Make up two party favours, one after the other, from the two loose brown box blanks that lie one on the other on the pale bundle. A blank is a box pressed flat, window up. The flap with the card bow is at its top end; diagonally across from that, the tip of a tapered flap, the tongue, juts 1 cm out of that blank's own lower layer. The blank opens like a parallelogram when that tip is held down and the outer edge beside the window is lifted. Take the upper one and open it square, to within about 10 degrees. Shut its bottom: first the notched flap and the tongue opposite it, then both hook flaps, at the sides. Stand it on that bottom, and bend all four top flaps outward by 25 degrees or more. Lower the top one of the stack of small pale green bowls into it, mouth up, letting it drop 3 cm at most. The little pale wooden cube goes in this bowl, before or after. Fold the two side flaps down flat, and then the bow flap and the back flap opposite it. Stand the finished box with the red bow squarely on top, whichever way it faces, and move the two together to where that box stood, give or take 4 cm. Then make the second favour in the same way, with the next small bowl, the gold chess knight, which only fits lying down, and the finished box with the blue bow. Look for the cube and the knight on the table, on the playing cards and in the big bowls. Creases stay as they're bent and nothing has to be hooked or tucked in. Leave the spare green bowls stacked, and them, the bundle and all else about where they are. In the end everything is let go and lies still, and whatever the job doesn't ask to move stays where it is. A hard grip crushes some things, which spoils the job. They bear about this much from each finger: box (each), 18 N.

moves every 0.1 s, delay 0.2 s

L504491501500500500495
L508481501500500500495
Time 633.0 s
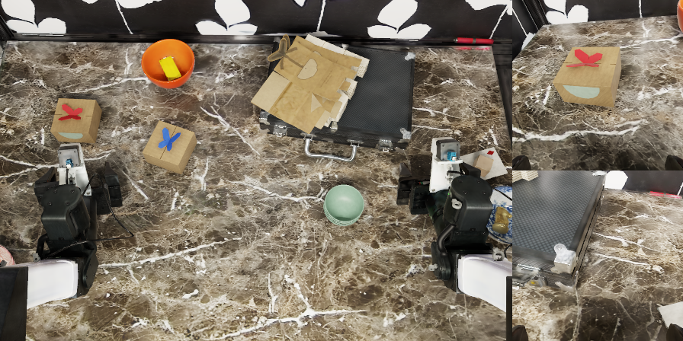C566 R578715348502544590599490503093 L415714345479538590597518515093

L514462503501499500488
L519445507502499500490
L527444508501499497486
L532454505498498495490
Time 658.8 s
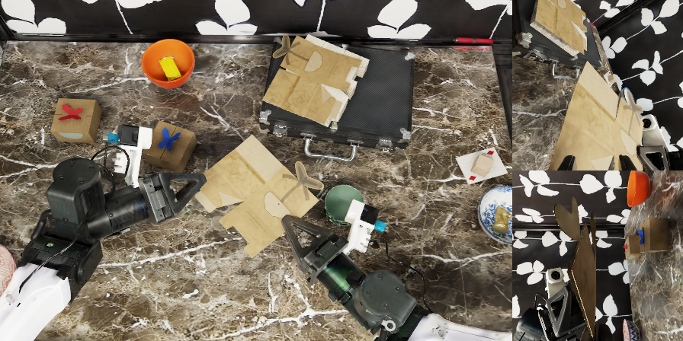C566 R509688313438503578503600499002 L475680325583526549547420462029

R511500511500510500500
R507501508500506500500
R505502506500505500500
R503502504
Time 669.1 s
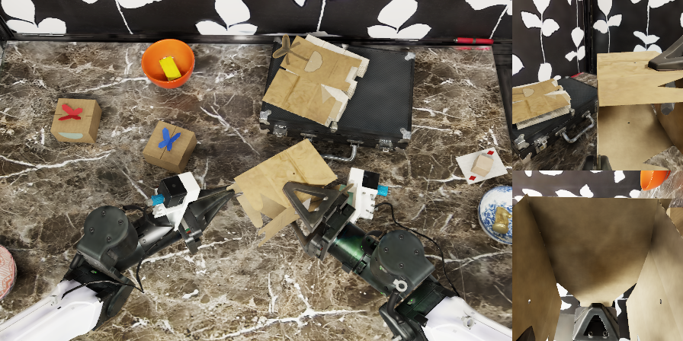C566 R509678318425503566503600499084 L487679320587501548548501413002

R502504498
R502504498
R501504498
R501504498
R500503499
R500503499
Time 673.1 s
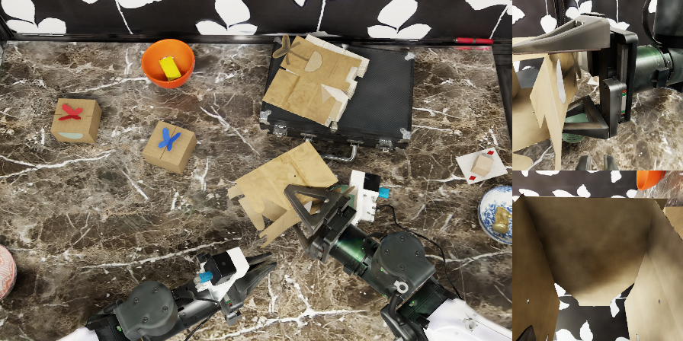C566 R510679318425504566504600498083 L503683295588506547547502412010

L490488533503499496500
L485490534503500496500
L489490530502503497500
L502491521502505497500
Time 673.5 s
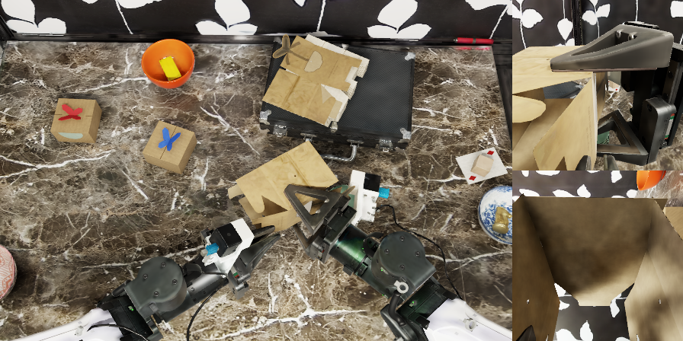C566 R510679318425504566504600498083 L503682306585505553553502415010

L512491515502506497500
L513493506502506498500
L508494500502504498500
L489493491502503498500
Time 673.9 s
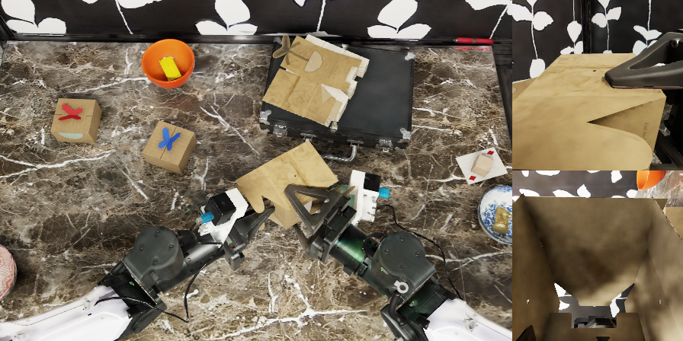C566 R510679318425504566504600498083 L503681315585504553553501415010

L475493485502503498500
L462495479502503498500
L457499480501503499500
L458506484499504501500
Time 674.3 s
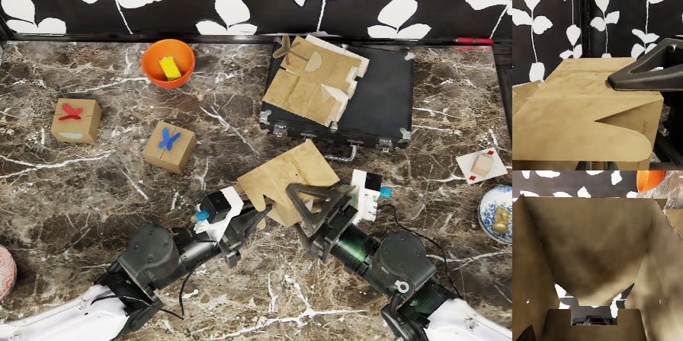C566 R510679318425504566504600498083 L499679314585501552552502415010

L469510488497504502500
L476513500496505502500
L480514512496506502500
L482514516496506502500
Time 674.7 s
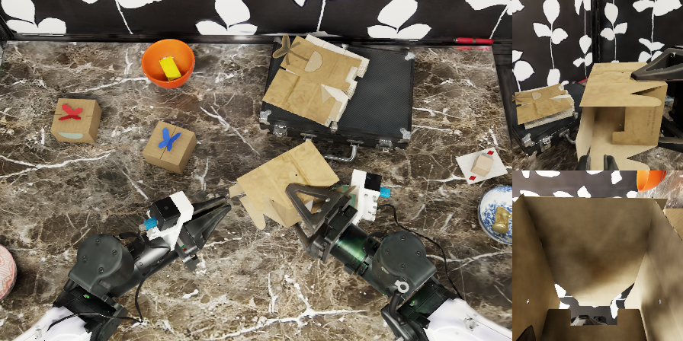C566 R510679318425504566504600498083 L485676313584497554554503416010

L491505517498506501500
L501493516502507499500
L513489517504506498500
L519492516503504498500
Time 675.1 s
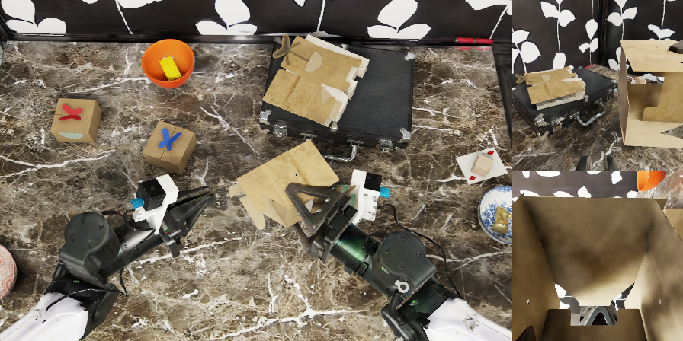C566 R510678318425504566503600498083 L479681321584504554554499416010

L525493508503503499500
L528493503503502499500
L527493491503500499500
L524495483503499499500
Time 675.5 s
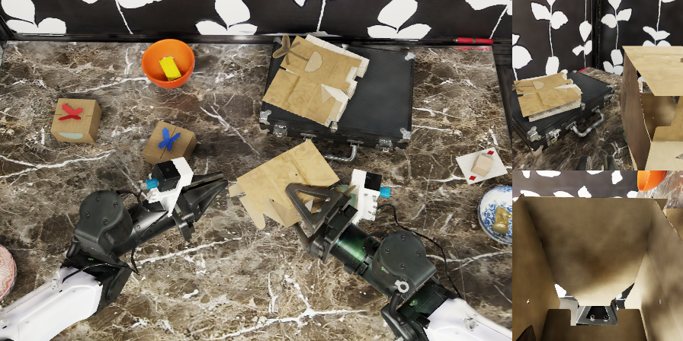C566 R510678318425504566503600498083 L485681325587503549549499413010

L515496484502498499500
L511496485502497499500
L509497487502496499500
L511499486501497499500
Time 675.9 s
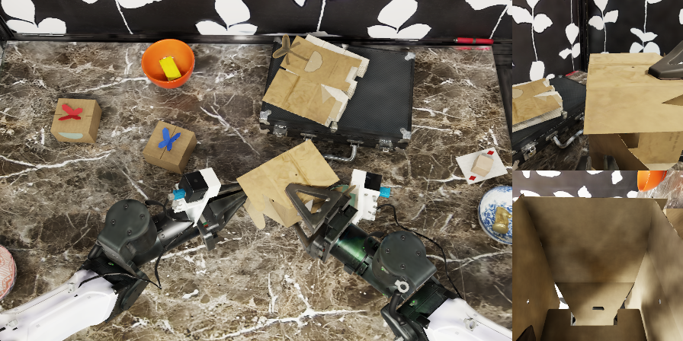C566 R510678318425504566503600498083 L494680321588502547547500412010

L509500486
L503500492501497499500
L502499496501497499500
L502498498
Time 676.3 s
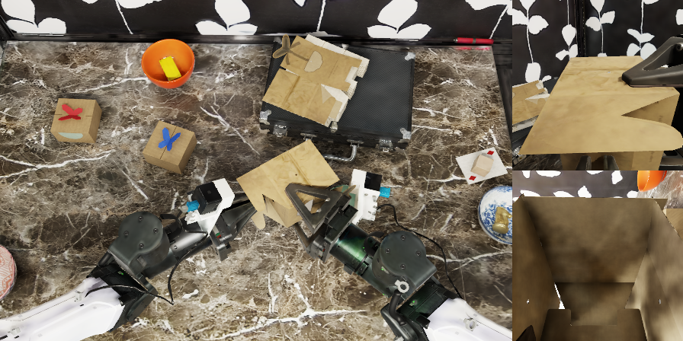C566 R510678318425504566503600498083 L499680317588502548548501412010

L505499498
L506499499
L508499500
L509497502
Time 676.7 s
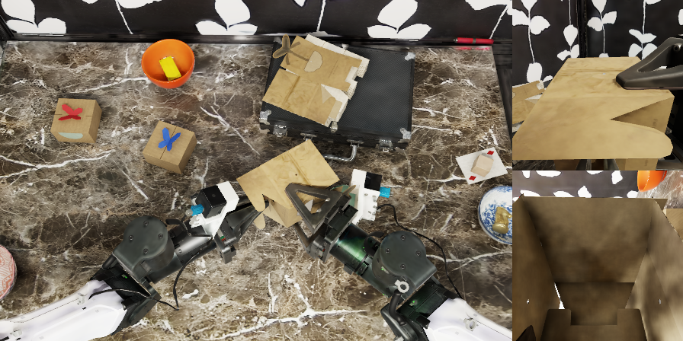C566 R510678318425504566503600498083 L500680316587502549549501413010

L506494502
L503494501
L501495500
L501495500
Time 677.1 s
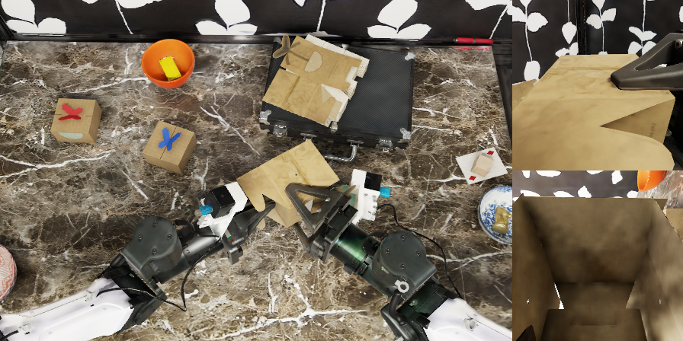C566 R510678318425504566503600498083 L502681316587503550550501413010

L501495500
L501496500
L501496500
L501497500
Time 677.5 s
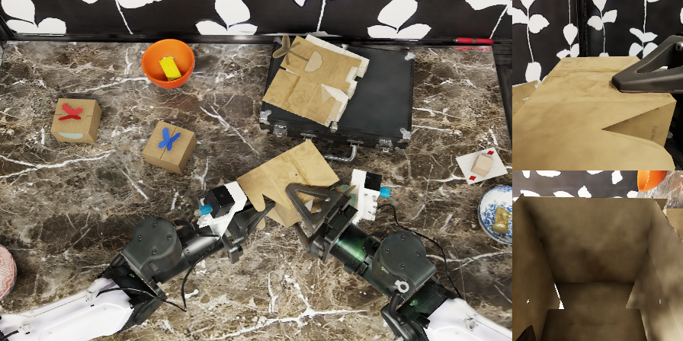C566 R510678318425504566503600498083 L502680316587502550550501413010

hold
hold
hold
hold
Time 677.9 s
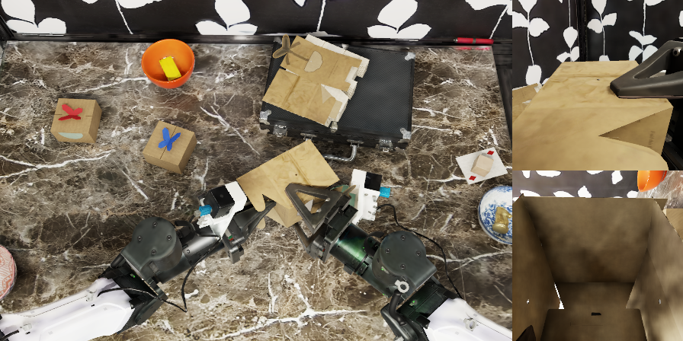C566 R510678318425504566503600498083 L503679316587501550550501413010

hold
L486500495
L472500489
L460500483
L458495482
L464493482497503502500
L479483486495504503500
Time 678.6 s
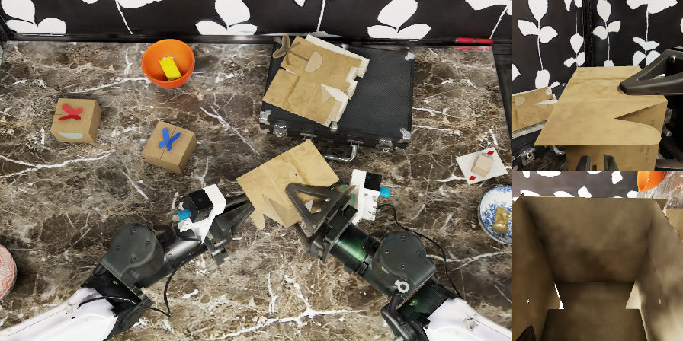C566 R510678318425504566503600498083 L494676315585497552553503415010

L492478489493505504500
L505481496492505505500
L510484502493503504500
L516501507492502505500
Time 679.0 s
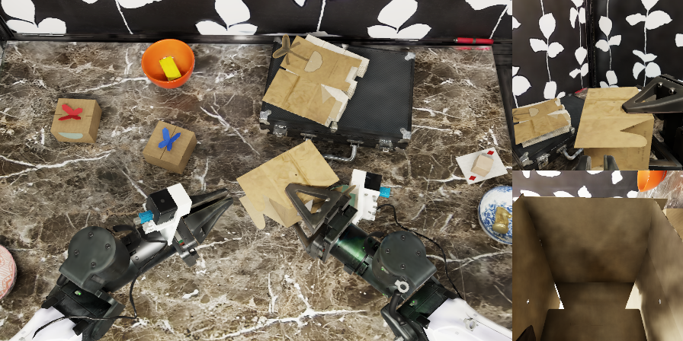C566 R510678318425504566503600498083 L487664313585494552552504415010

L521513511492502505500
L521521513493501504500
L517522512496499503500
L510525507
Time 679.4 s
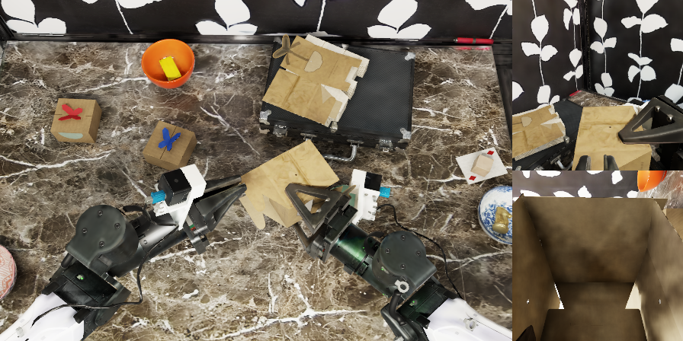C566 R510678318425504566503600498083 L493660315587498549549502413010

L505528504
L502532503
L503536503
L507523504
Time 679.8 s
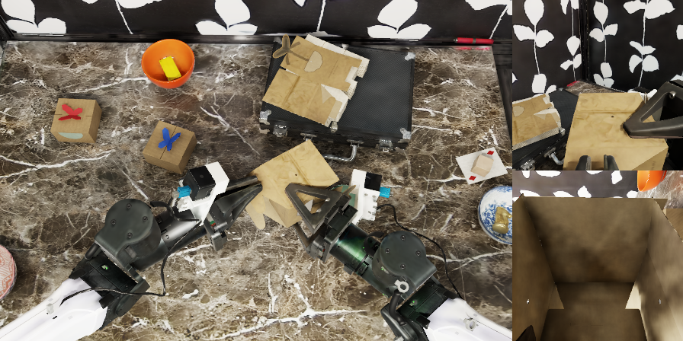C566 R510679318425504566504600498083 L498669318587502549549501413010

L509510505
L506501502503500498500
L502497501
L487496492
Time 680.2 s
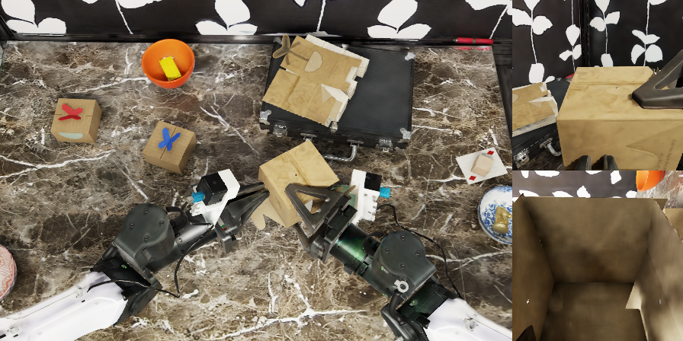C566 R510679318425504566504600498083 L500678320587503550550500413010

L474496484
L463497475
L461508474
L467525475498502502500
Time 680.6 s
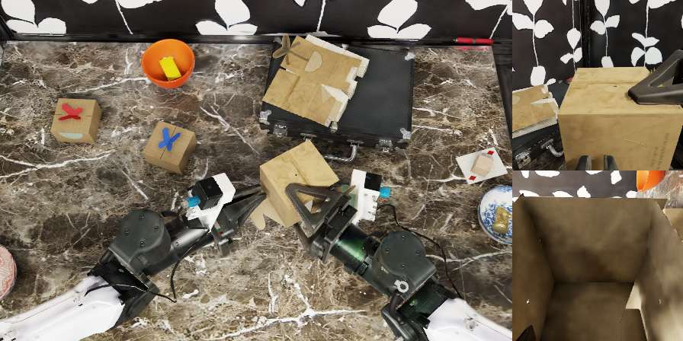C566 R510679318425504566504600498083 L497676318586500551551501414010

L481544482496503503500
L491549487496503503500
L499544493499503501500
L501537496
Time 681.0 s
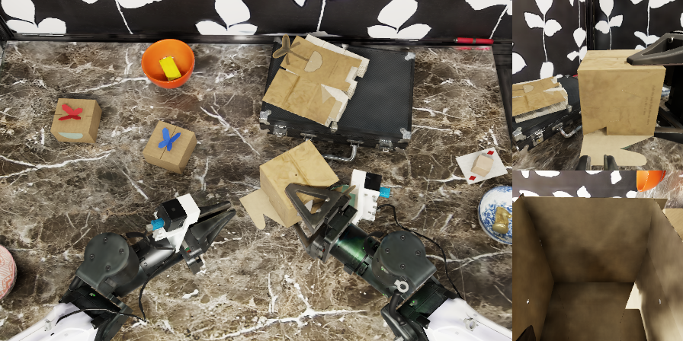C566 R510679318425504566504600498083 L487682313586501552552501414010

L505524499505502497500
L507512500507502496500
L513497505508501496500
L519489508507501496500
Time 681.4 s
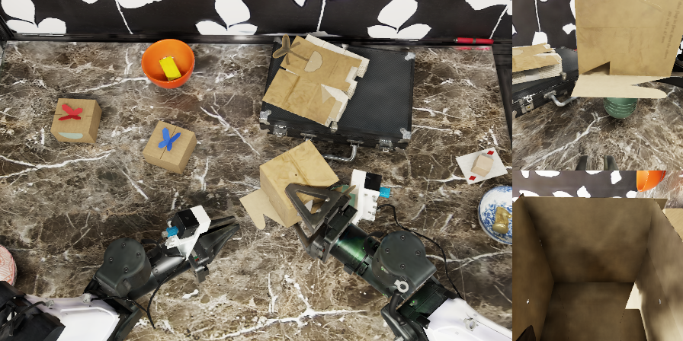C566 R510679318425504566504600498083 L488699313586507551551497414010

L520479512506500497500
L517480513504499498500
L509477508
L503472503
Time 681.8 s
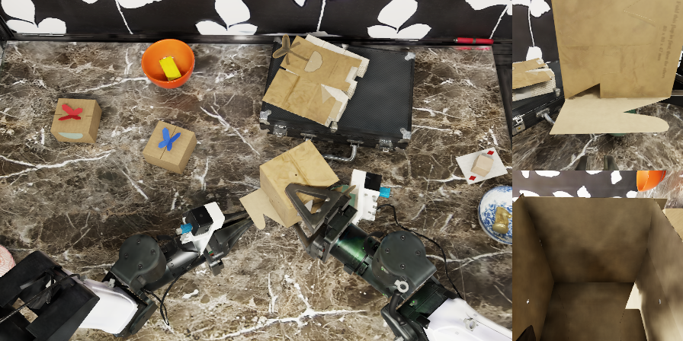C566 R510679318425504566504600498083 L495696316587500549549501413010

L501469501497499502500
L504474502496499503500
R500502500 L508494505494500505500
R500502500 L510509507493500506500
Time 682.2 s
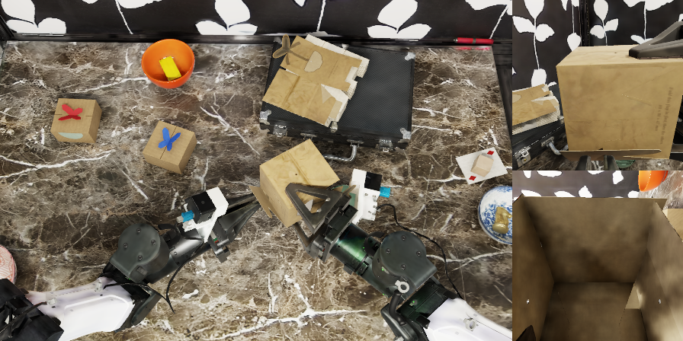C566 R510678318425503566503600499083 L497682318587494550550504413010

L506516505493500506500
L503516502494499505500
L490512492495499504500
R500502500 L481508486497500503500
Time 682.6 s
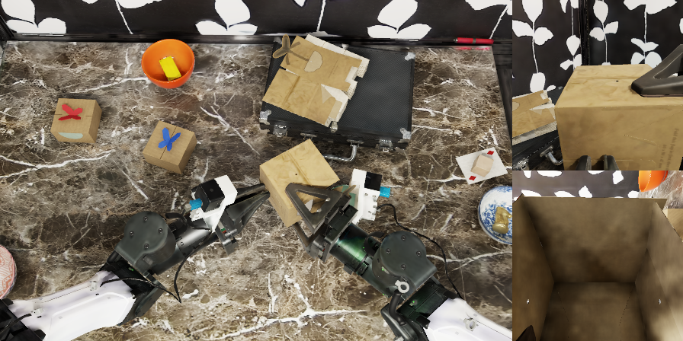C566 R510678318425503566503600499083 L500679320587496549550503413010

L476505482497500502500
L476504482498500502500
L481507484497501503500
L484510484496502503500
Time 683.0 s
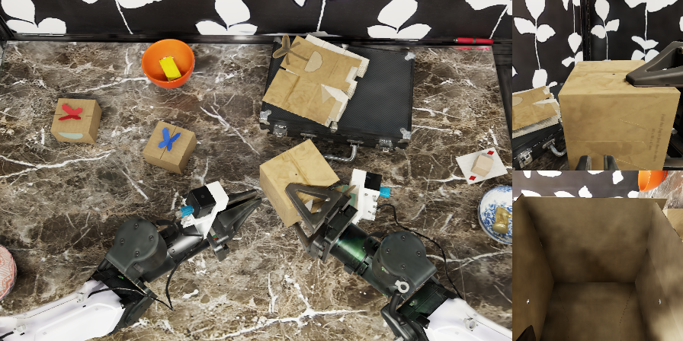C566 R510678318425503566503600499083 L496678317586497551551503414010

L487512486495502504500
L488513487495502504500
L490514489495501504500
L490515489495501503500
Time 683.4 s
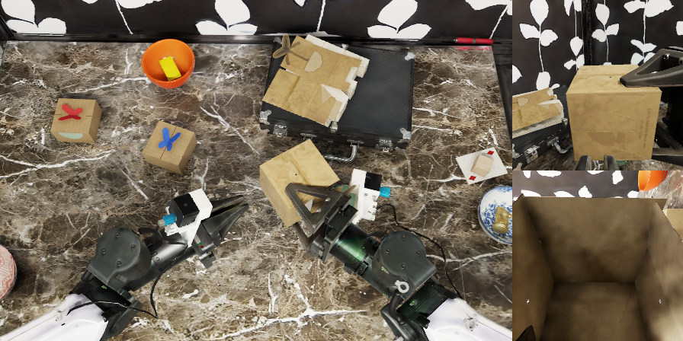C566 R510678318425503566503600499083 L492676314586496551551503414010

L490515489495501503500
L490514490496501503500
L492513492496502503500
L495514494496502503500
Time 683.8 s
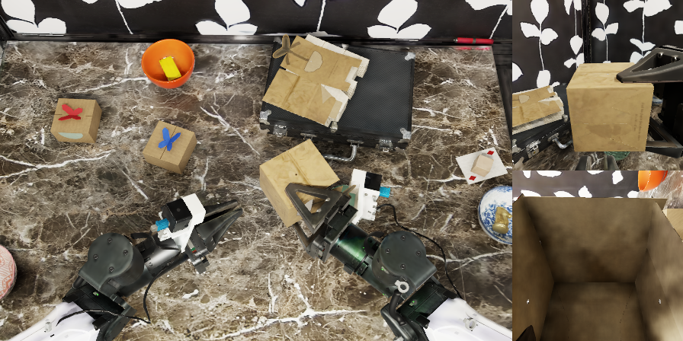C566 R510678318425503566503600499083 L490676312586497551551503414010

L496515495496502503500
L497514495496501503500
L497514495496501503500
L497512496497501502500
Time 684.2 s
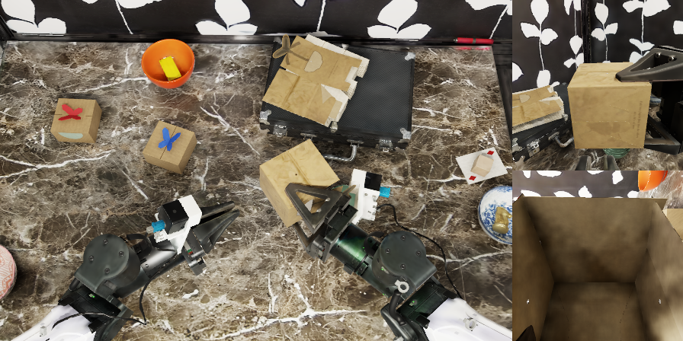C566 R510678318425503566503600499083 L489676311586497551551503414010

L498506497
L499503499
hold
hold
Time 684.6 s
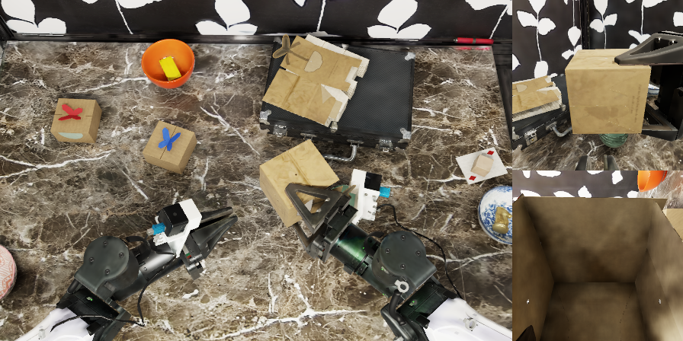C566 R510678318425504566503600498083 L488679310587501550550501413010

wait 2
R499504500503500497500 L497501498499499502500
R498507500506500493500 L495503495497498504500
R496512499511499488500 L490508491494497508500
R495514498515498484500 L487514489491496511500
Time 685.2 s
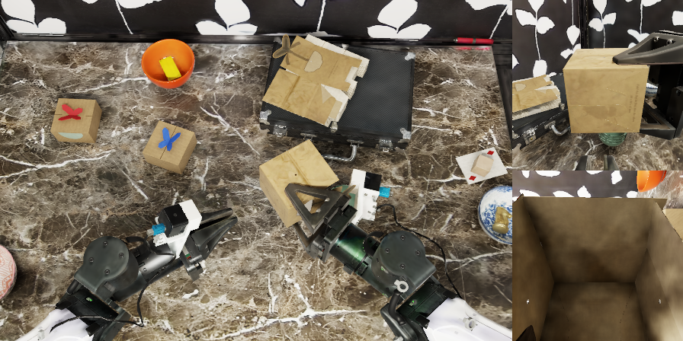C566 R510679318425504566505600499083 L488679310587501550550501413010

R495517498517497481500 L485522488488495515507
R496517498519497479500 L484527488486494517507
R496517498520497478500 L483528488485493519507
R495519497520497478500 L482526487485493519500
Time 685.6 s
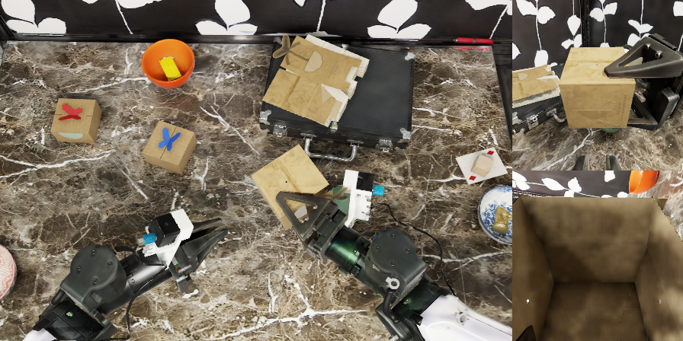C566 R508684318424509565520597510083 L483680305585510551551500414014

R495521498519497477500 L480525484485493520505
R497521499519498477500 L478526482484493522500
R498520501520499477500 L475527481483493523506
R498519502520499478500 L474527480483492523505
